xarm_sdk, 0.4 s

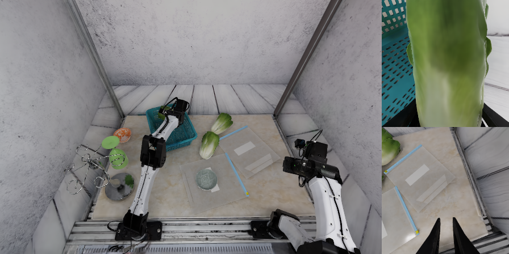R 231 -383 195, 55 -14 -82, -26 -97 0, 24. L 630 170 102, 68 20 -70, 71 -40 58, 66. Camera -134 73 878, 66 -1 -75, -1 -100 0
right.set_servo_cartesian([230.8, -383.4, 194.9, -179.9, -34.6, -15.0])
right.set_gripper_position(209)
left.set_servo_cartesian([629.9, 170.1, 102.3, 140.6, -24.4, 79.7])
left.set_gripper_position(581)

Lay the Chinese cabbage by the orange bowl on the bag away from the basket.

right.set_servo_cartesian([230.8, -383.4, 194.9, -179.9, -34.7, -15.0])
right.set_gripper_position(210)
left.set_servo_cartesian([614.0, 155.0, 209.7, 132.5, -25.4, 78.2])
left.set_gripper_position(223)
